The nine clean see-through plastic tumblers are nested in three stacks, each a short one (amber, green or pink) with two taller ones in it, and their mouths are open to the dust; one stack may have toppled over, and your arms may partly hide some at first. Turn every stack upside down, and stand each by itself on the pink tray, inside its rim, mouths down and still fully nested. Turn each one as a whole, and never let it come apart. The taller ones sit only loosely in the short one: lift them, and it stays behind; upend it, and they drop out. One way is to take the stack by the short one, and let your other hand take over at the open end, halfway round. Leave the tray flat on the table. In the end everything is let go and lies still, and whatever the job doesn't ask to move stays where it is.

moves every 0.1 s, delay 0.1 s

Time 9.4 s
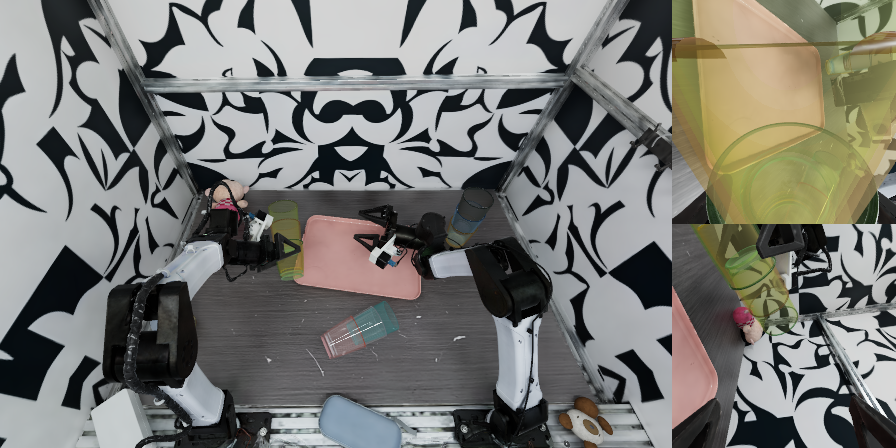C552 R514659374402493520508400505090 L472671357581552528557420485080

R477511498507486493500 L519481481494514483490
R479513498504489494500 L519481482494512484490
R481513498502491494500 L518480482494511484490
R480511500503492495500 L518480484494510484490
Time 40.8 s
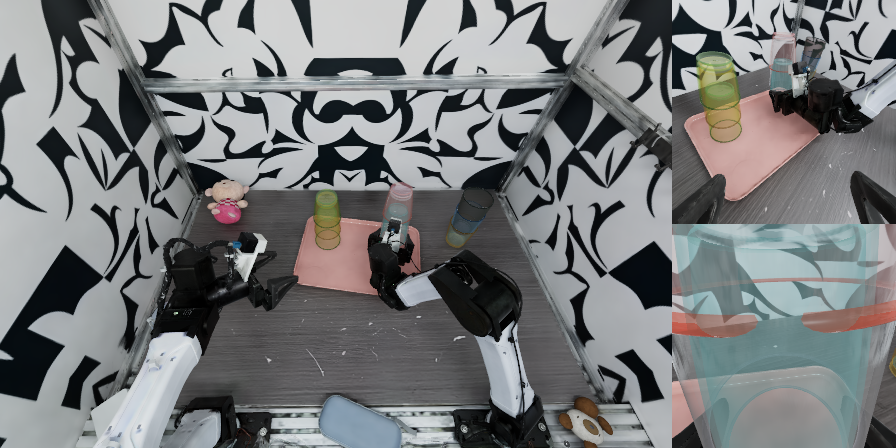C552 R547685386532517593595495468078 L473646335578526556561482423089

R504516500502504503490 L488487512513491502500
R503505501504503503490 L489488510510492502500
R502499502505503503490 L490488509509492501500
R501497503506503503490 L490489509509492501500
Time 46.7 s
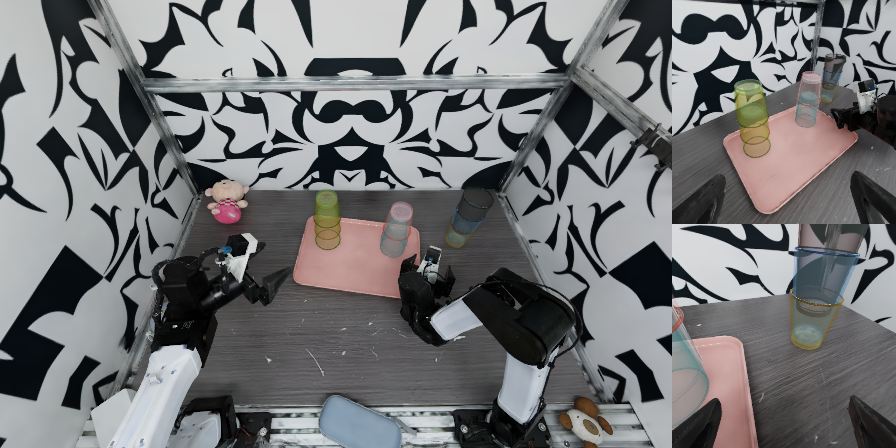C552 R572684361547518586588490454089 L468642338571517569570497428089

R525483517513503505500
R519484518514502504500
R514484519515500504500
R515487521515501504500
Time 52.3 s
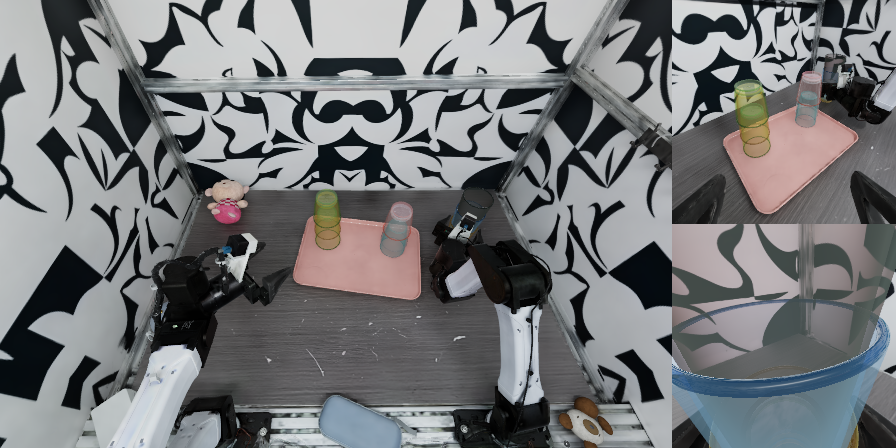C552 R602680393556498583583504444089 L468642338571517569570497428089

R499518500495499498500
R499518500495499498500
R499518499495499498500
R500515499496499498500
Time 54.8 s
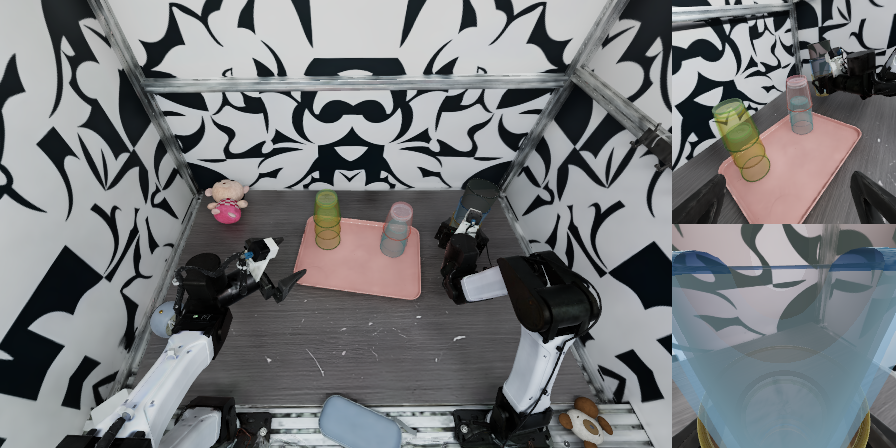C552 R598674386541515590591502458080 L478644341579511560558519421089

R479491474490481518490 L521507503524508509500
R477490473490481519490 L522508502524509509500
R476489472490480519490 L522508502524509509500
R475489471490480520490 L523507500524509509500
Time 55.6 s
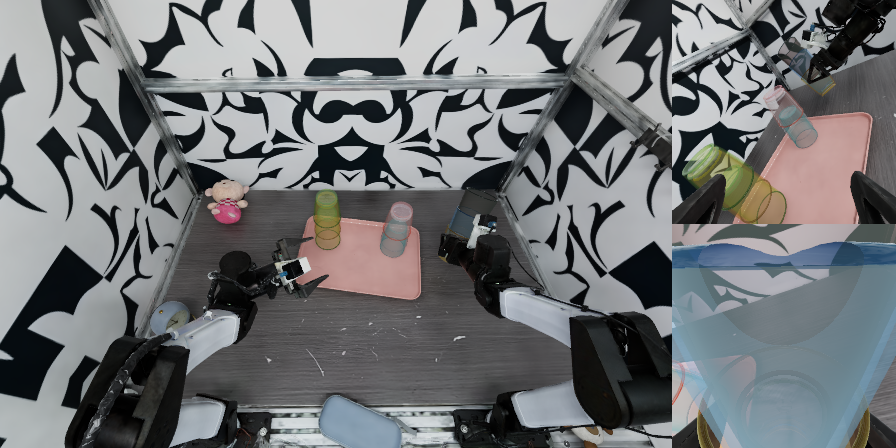C552 R587672371499545589596525489080 L493651344589504546536556425089

R472491466489480519490 L524498503527510507500
R471490465489479519490 L524500503526510506500
R471488466489479520490 L524502502526509506500
R470485466490479520490 L524504502525509506500
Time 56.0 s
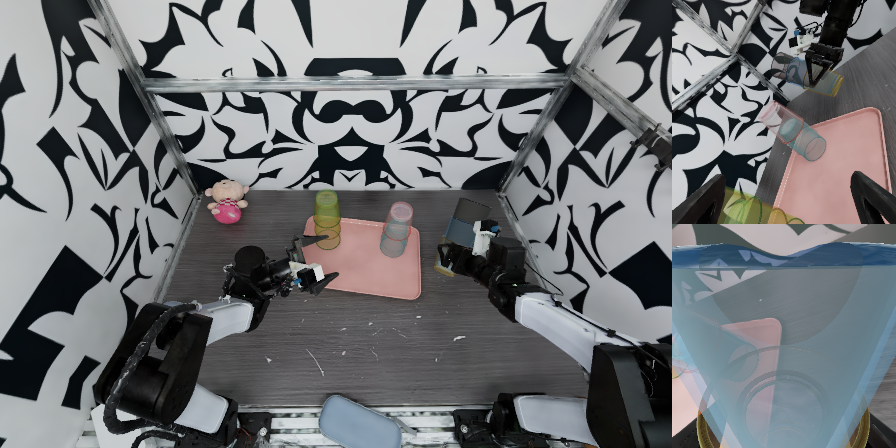C552 R581673361476555580592540500080 L500652346593501537524574437089

R469481467490479520490 L523505501525509506500
R468476468492479520490 L523506502524509506500
R469473470493478520490 L523507502524509506500
R469473468493478520490 L524509501523509505500
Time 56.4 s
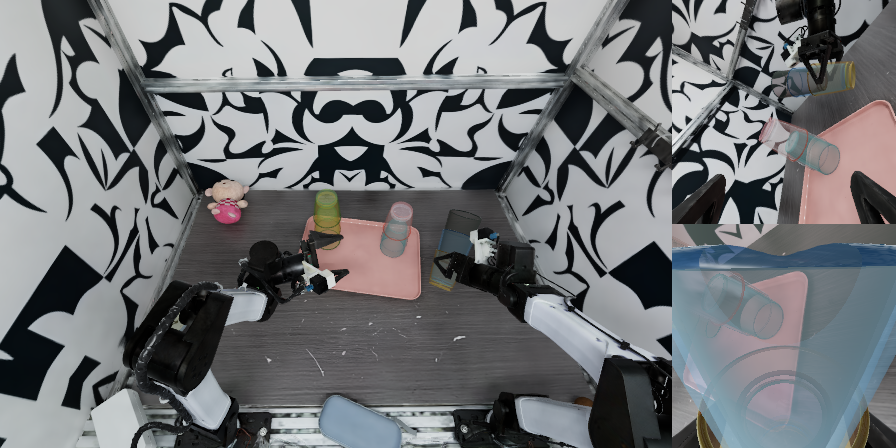C552 R575674352454560565582556506080 L508654347596499527514587453089

R469475466493477520490 L524510501523509505500
R469475464493477520490 L523512501522509505500
R469476463492477521490 L523512501522509505500
R469478463491477521490 L523512501521509505500
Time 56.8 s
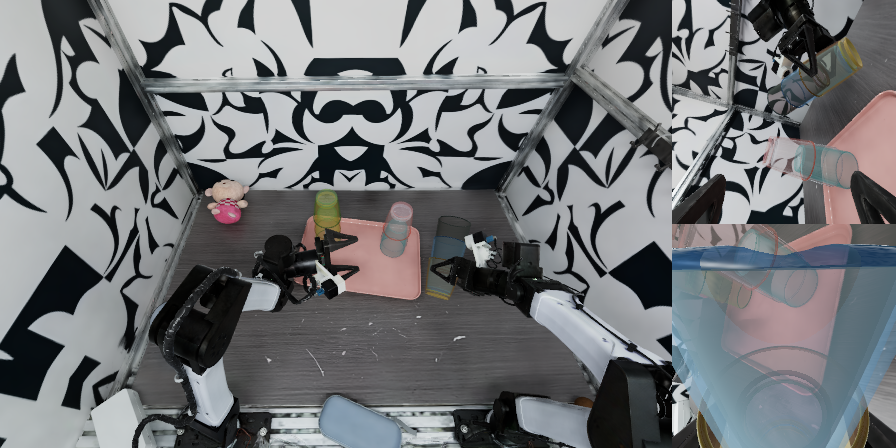C552 R569671344435557550571570512080 L516656349598498517507596473089

R469479463491477522490 L524514501520509505500
R469481463490478522490 L524516501518508505500
R470480463489479522490 L523519501516508505500
R476479471492483519490 L516518500510505504500
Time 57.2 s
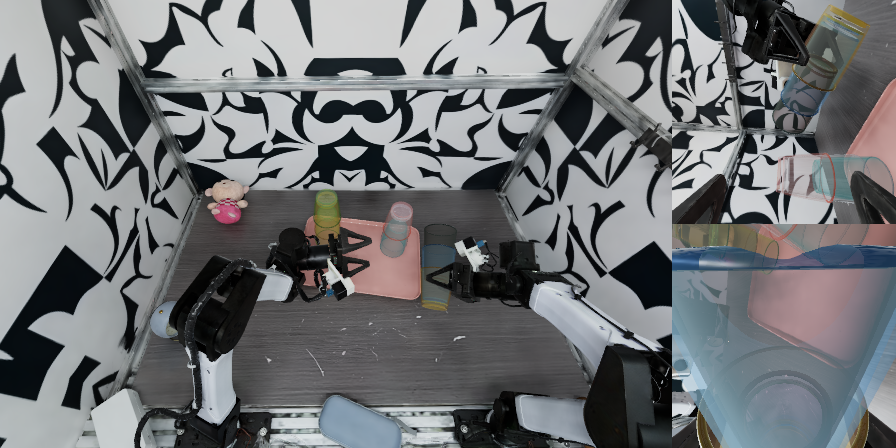C552 R563670336420551531557581514080 L524657350600497507503600496089

R477478473493485518490 L515518499507504504500
R477478473493486518490 L514516499505503504500
R477478473493486518490 L516516500504503504500
R481479478494490516490 L511515500501502504500
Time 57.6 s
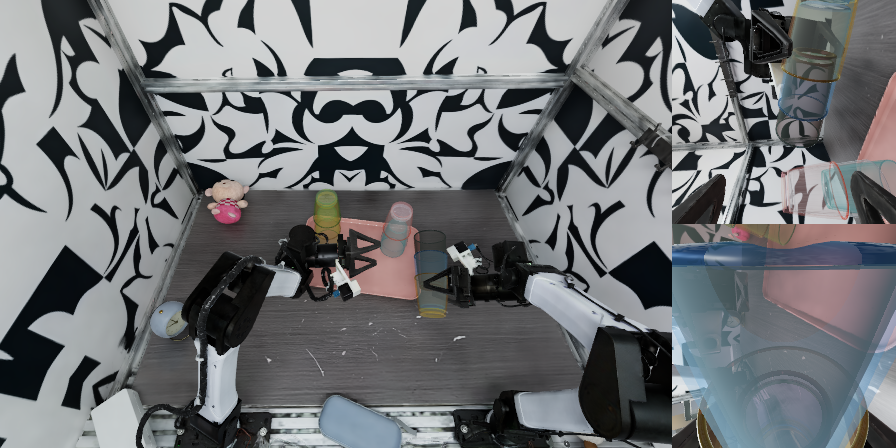C552 R559670331413545518548587514080 L528658350600498502501600509089

R484478481495492514490 L509516500498501503500
R485478483495493514490 L508515499496500503500
R485479483494493514490 L510514500496500503500
R486480484494493514490 L512513500496500503500
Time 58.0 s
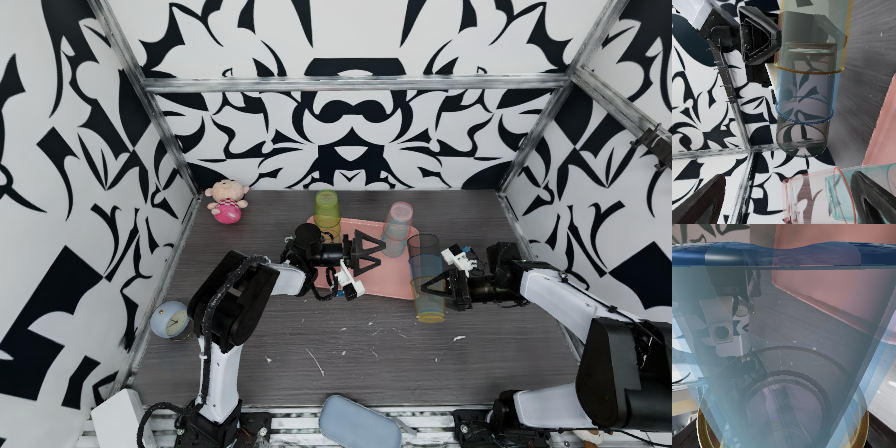C552 R556669328410541512543590513080 L531659350600499500501599512089

R486479484494494513490 L511512501496499503500
R487478484494494513490 L510514502495498503500
R488478486495496513490 L507515502494498503500
R490479488495497512490 L504514503495498503500
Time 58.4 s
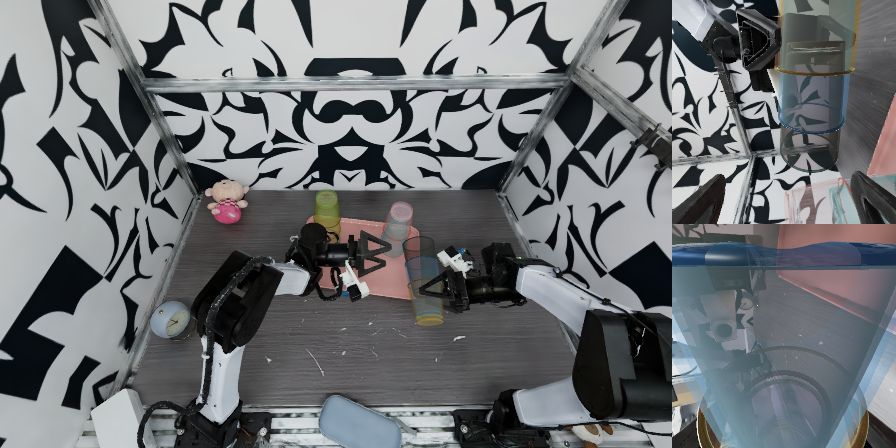C552 R554669327408539507540591512080 L534658349600499498501599513089

R491480489496498511490 L502514503495498503500
R492480489496498511490 L501513503495498502500
R492480489496498511490 L501513503495498502500
R492480489496498511490 L501512503495498502500
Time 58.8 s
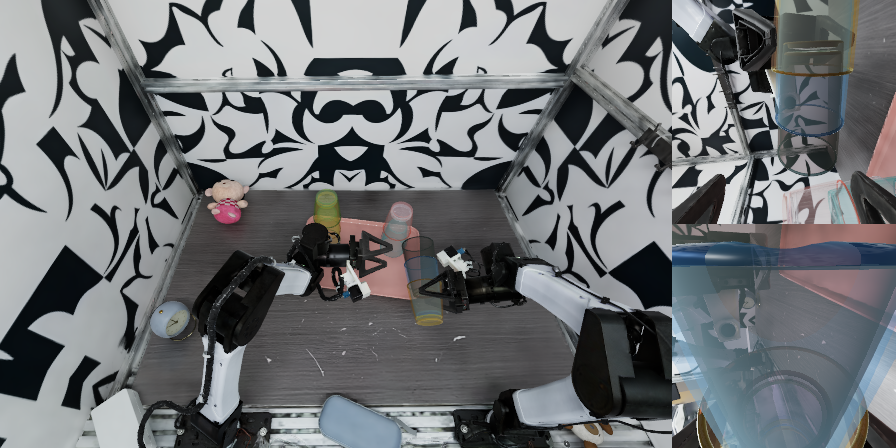C552 R554669326408538506538592512080 L535659349600500498501599512089

R492482490496498510490 L501510503496498502500
R494484493497498508490 L501506502497498501500
R496487496499499506490 L501504500
R498491498500500504490 L501503499
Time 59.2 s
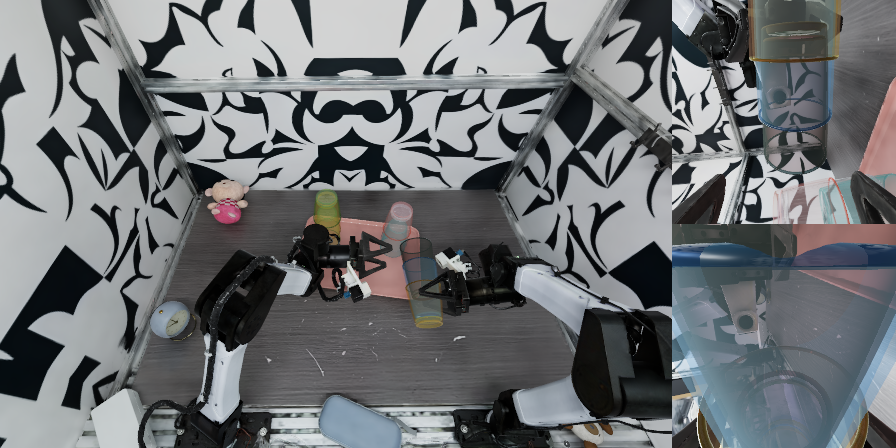C552 R552666324405532503532594509080 L535661350600501500499600510089

R499496499 L500502499
L499502499
L499502499
L499502499
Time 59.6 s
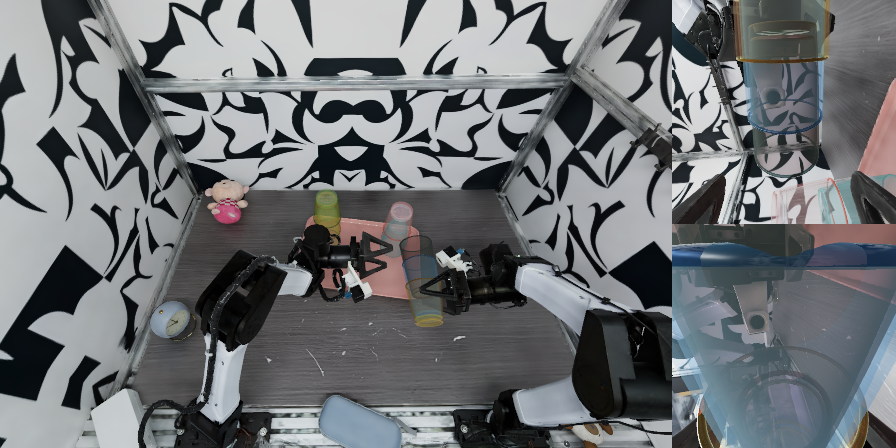C552 R552664324404529503529595509080 L535661350600501500499600509089

L499502499
R501502499 L499502499
R501502499 L499502499
R500502499 L499502499
R500502499
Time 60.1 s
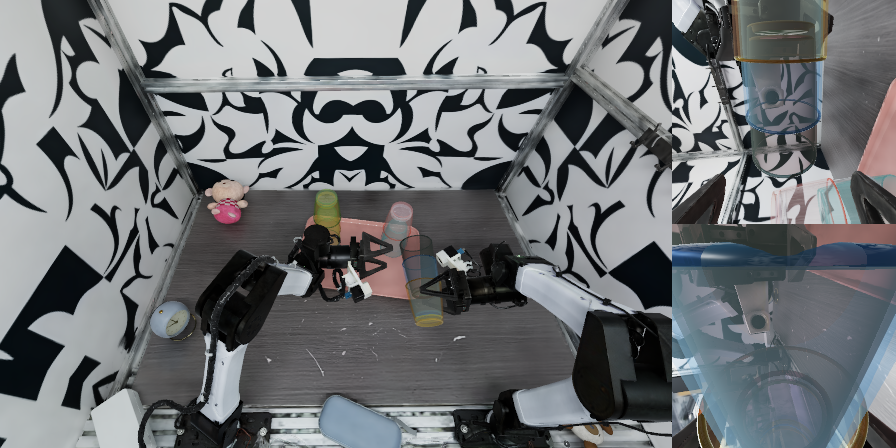C552 R552663324404529503529595510080 L535662350600501500499600509089

R500502499
R500503500
R501503500
R501503500
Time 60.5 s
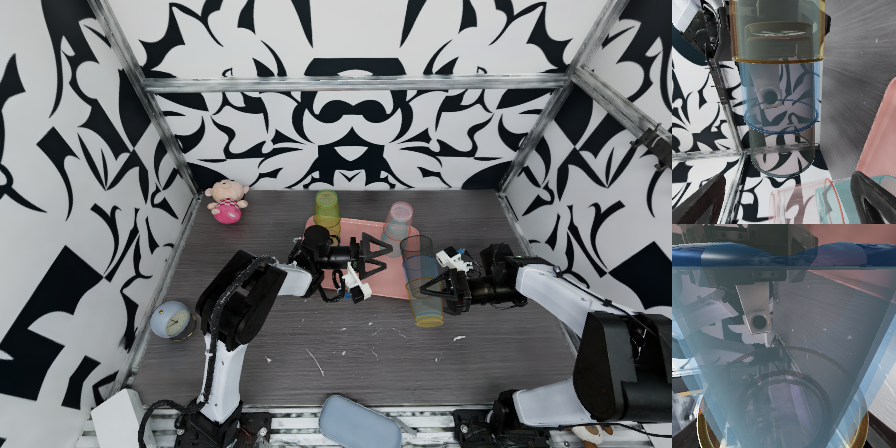C552 R552663324404529503529595509080 L535662350600501500499600508089

R500502500
R500502500
R500502500
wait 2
L513498502
L525496503
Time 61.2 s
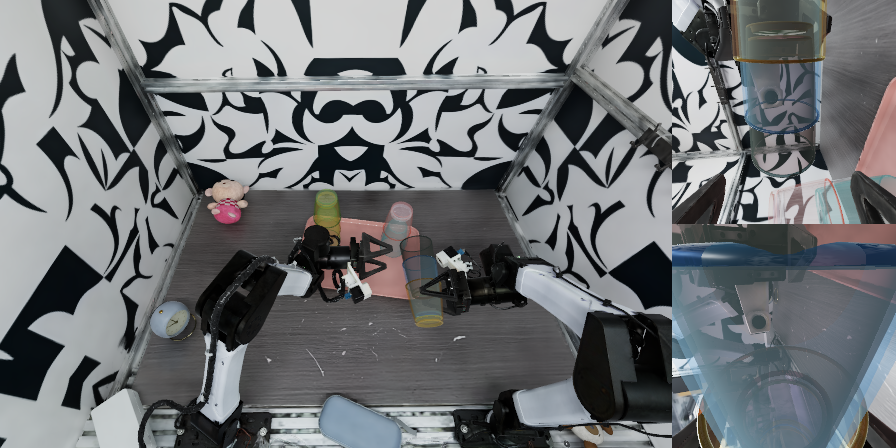C552 R552664324404529503529595509080 L535662350600501500499600508089

L535494504
L538491505
L527491506
L521493507
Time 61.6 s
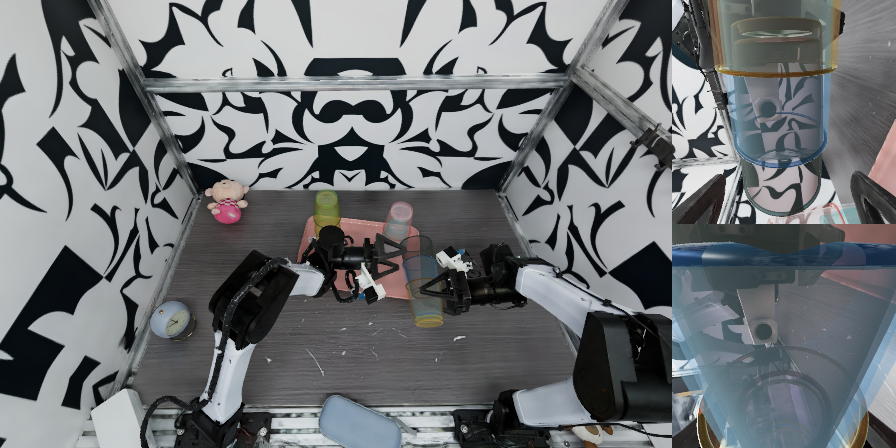C552 R552664324404529503529595509080 L545662349600501499499600508089

L518495506
L517494506
L518494503
L515493503
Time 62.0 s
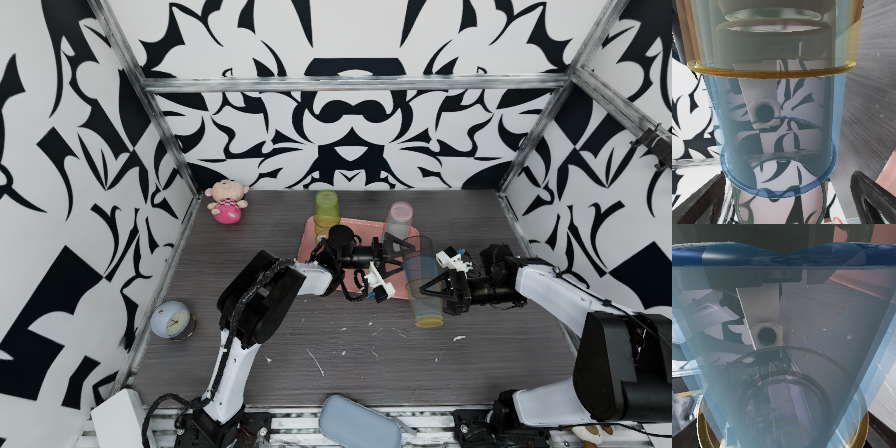C552 R552664324404529503529595509080 L550663350600502500498600507089

L514493504
L513492504
L513492503
L513493503
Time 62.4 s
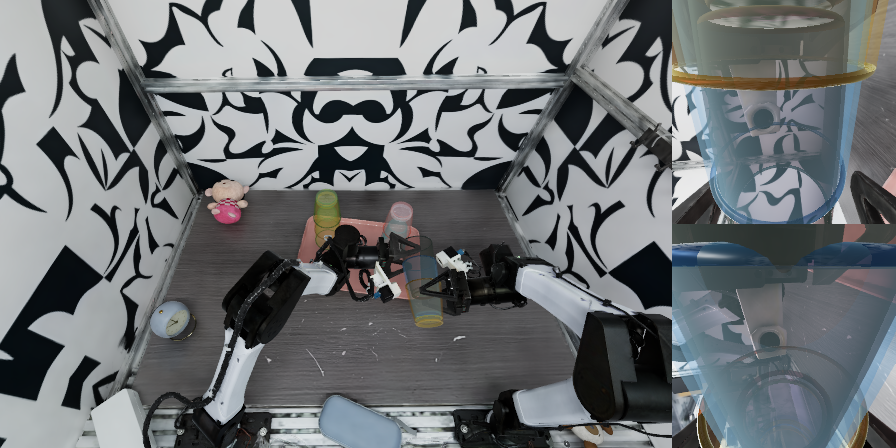C552 R552664324404529503529595509080 L553663351600502500498600507089

L511493502
L508493502
L506493502
L505492502
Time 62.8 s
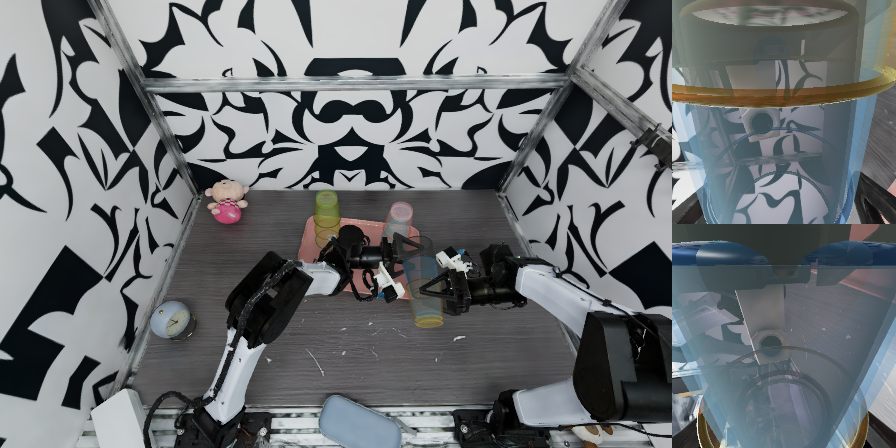C552 R552664324404529503529595509080 L555663351600502500498600507089

L505492502
L505492502
L504493502
L502496501
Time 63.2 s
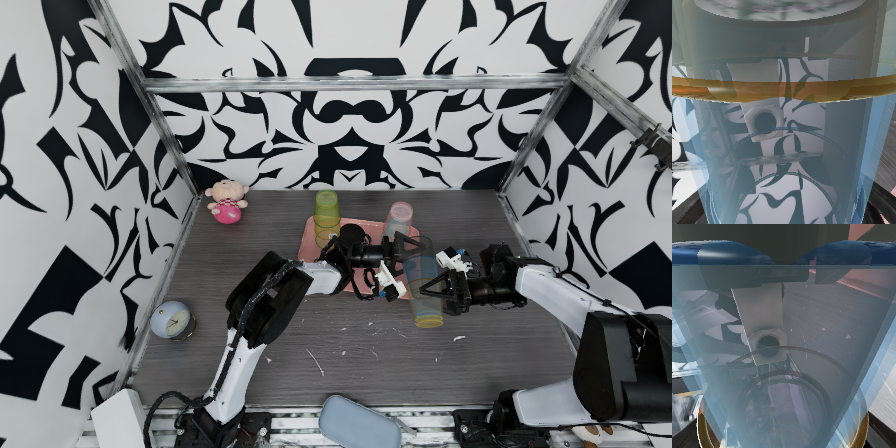C552 R552664324404529503529595509080 L556662351600502500498600508089

hold
hold
hold
L500500500501501500460
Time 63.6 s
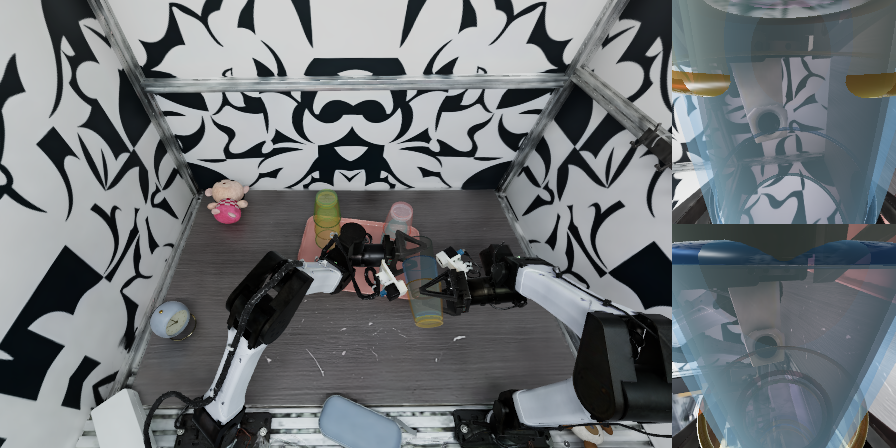C552 R552664324404529503529595509080 L556661351600502500498600508089

L500499500501501500460
L500499500500500500460
L500499500500500500460
L500500500500500500460
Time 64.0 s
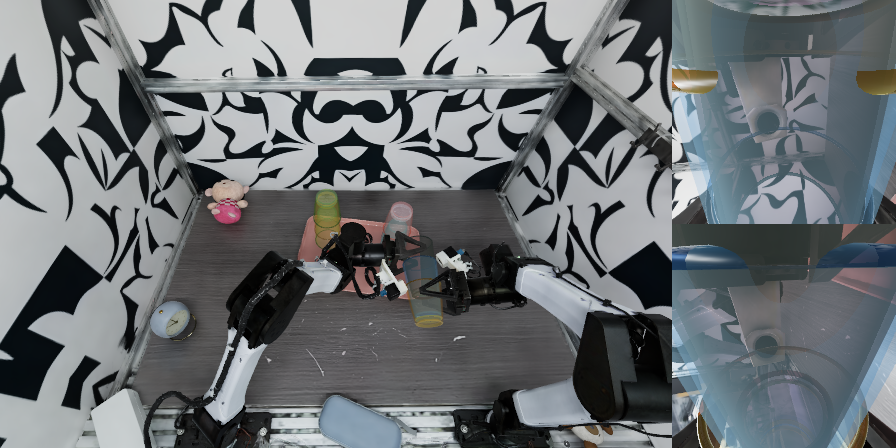C552 R552664324404529503530595509080 L556661351600502500498600508079

hold
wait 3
R500500500500500500514
R500500500500500500511
R500500500500500500510
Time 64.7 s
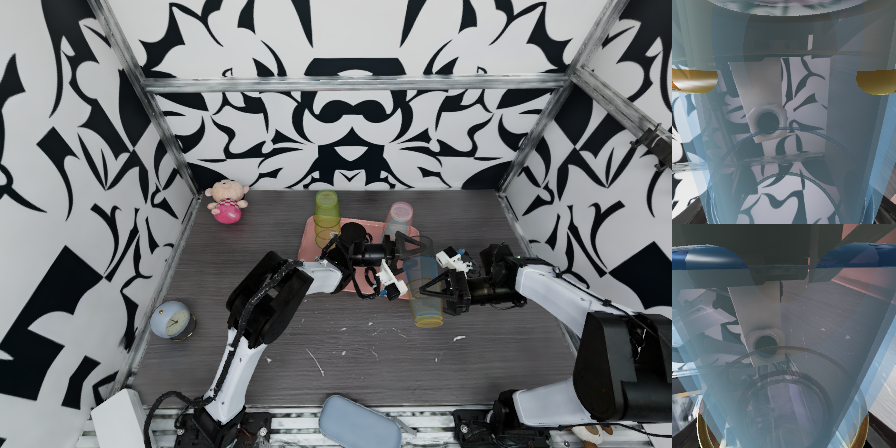C552 R552664324404529503530595509084 L556662351600502500498600508079

L500497500
L500496500
L499496500
R510497500 L499499500496500499490
R519494500 L500503501492500499490
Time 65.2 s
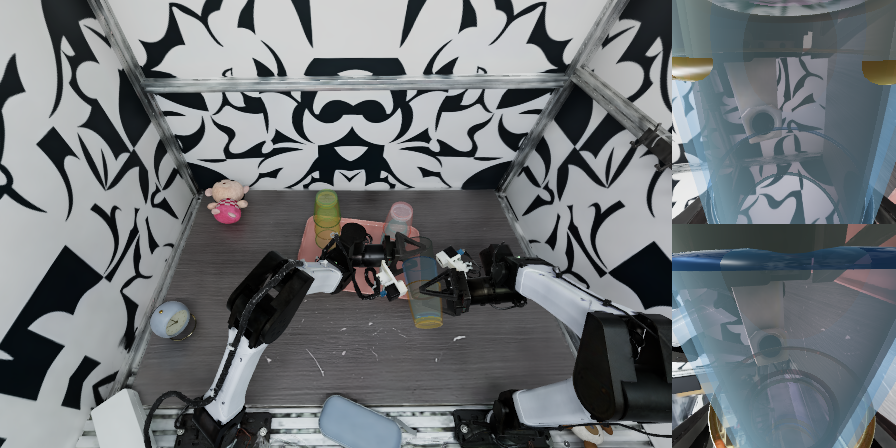C552 R552664324404529503530595510089 L556662351600503500497600508079

R532489500 L500509501486500499490
R541487499 L500514500481500499490
R529490493 L499509500485500499490
R522490487499498498500 L490506501484500497490
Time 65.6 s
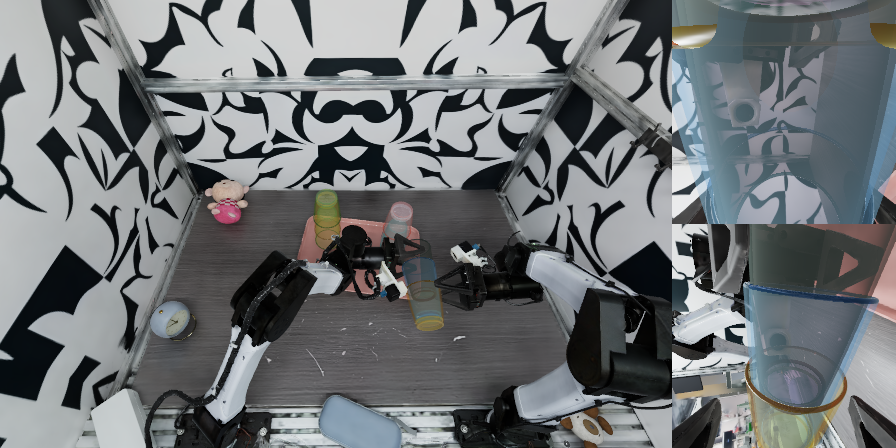C552 R562661327404527508528595511089 L556667352600504500496600495079

R519489483498499496500 L482504501482499496490
R518491487498500495500 L476502500478497495490
R517493491498501495500 L472502501476495496490
R510495490498500495500 L472496502476493495490
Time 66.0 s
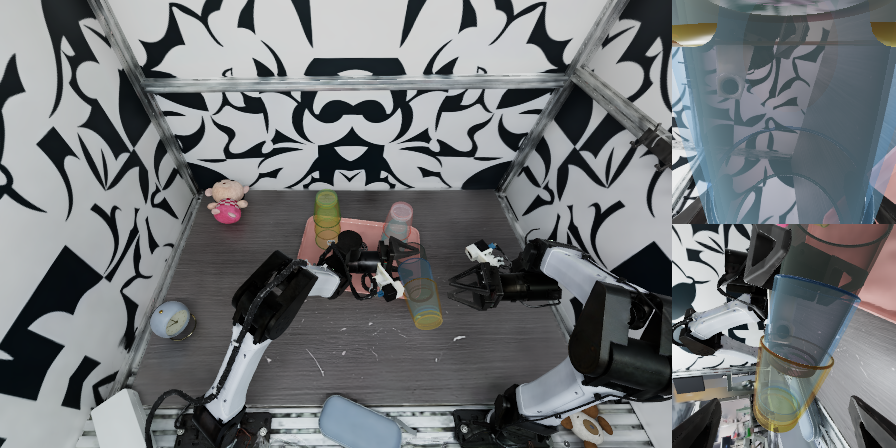C552 R567658326404527511528595512089 L553671351600504502497597477079

R507497491498499495500 L474487502477492493490
R506498492497499495500 L476479503479490491490
R506500493497499496500 L476471504481488489490
R506500493496499496500 L476466506482487488490
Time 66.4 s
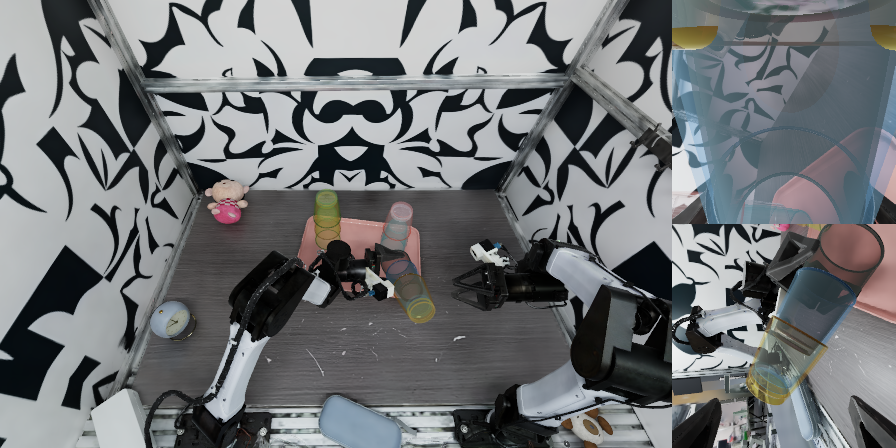C552 R568656325405527512529595513089 L546678351599507509499587450079

R505500493497499496500 L476464507483486487490
R504500493496499496500 L476465509483486487490
R504500493497499496500 L476468510483486487490
R504501493496499496500 L476470513483486487490
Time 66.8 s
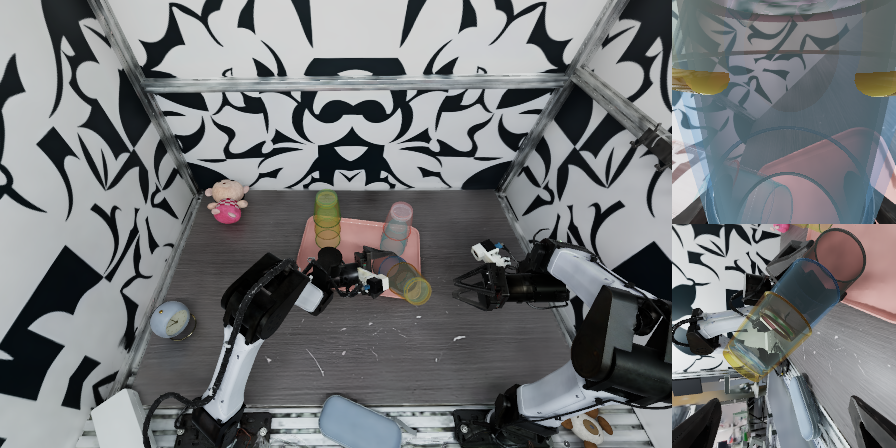C552 R569656325405528513529595513089 L540678352598506521510572432079

R503501494496499496500 L477470515484485487490
R502501496497499497500 L478470516484485486490
R501500498 L478470516485485486490
L478470516485485486490
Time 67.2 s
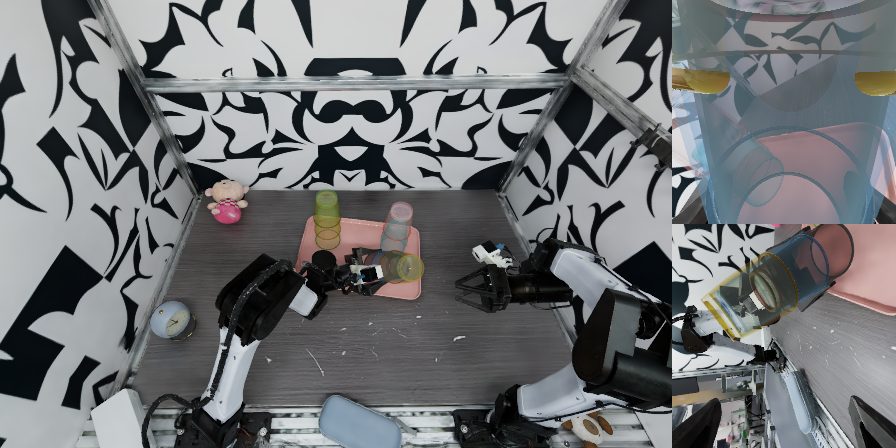C552 R570656323406531511533594512089 L535680355594508533524554419079

L478469516485485486490
L478470517486485486490
L478472517485485486490
L478477516485485487490
